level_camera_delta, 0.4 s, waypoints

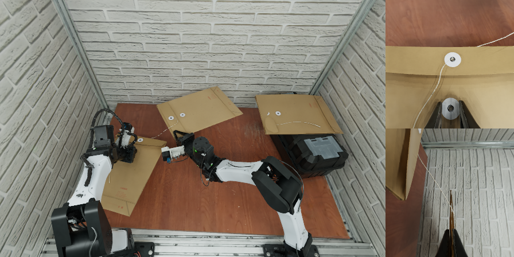R -63 698 537, -61 7 79, -4 -100 5, 4. L -249 738 474, 21 77 60, 96 -6 -26, 23. Camera 889, 1 78 63, 100 -1 0

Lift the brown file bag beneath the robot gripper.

R572460496503503501496 L549442520513529501477
